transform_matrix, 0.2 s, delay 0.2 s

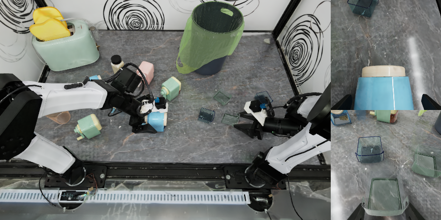R 205 -284 31, 39 77 -50, 89 -45 -1, 54. L 195 40 52, -6 -65 -75, -100 7 2, 91. Camera -129 -1 703, 49 0 -87, 1 -100 0
right matrix: 0.233 0.891 0.390 0.205 0.445 -0.454 0.772 -0.284 0.865 -0.006 -0.502 0.031; gripper: 0.054
left matrix: -0.045 -0.997 -0.062 0.195 -0.753 0.075 -0.653 0.040 0.656 0.018 -0.754 0.052; gripper: 0.091

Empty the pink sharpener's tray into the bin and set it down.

right matrix: 0.242 0.895 0.374 0.204 0.478 -0.446 0.757 -0.287 0.844 -0.005 -0.536 0.020; gripper: 0.072
left matrix: -0.037 -0.998 -0.057 0.199 -0.757 0.065 -0.650 0.039 0.652 0.019 -0.758 0.048; gripper: 0.050
